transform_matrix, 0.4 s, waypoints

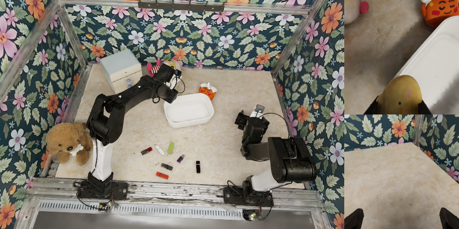R 354 -353 98, 90 -32 -30, -34 -94 1, 92. L 441 39 120, 45 -32 -83, -58 -81 0, 40. Camera -197 30 944, 54 0 -84, 4 -100 2
right matrix: 0.290 -0.336 0.896 0.354 -0.095 -0.942 -0.322 -0.353 0.952 0.008 -0.305 0.098; gripper: 0.092
left matrix: 0.677 -0.584 0.448 0.441 -0.489 -0.812 -0.320 0.039 0.550 -0.003 -0.835 0.120; gripper: 0.040

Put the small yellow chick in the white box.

left matrix: 0.506 -0.793 0.338 0.434 -0.658 -0.609 -0.443 -0.089 0.557 0.002 -0.831 0.086; gripper: 0.028
